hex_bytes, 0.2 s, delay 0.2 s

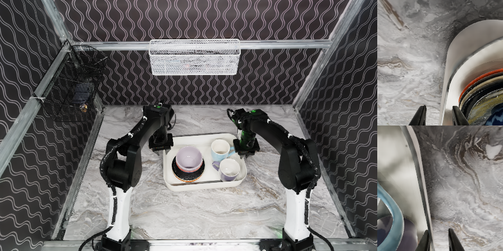R 247 822 476, 6 99 -8, 100 -6 3, 20. L -123 806 487, -2 99 -10, 99 4 16, 31. Camera 894, 0 78 62, 100 0 0

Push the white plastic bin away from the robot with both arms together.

7DC7FE76B8068267FCC657EA7FC7697F18327F9A96
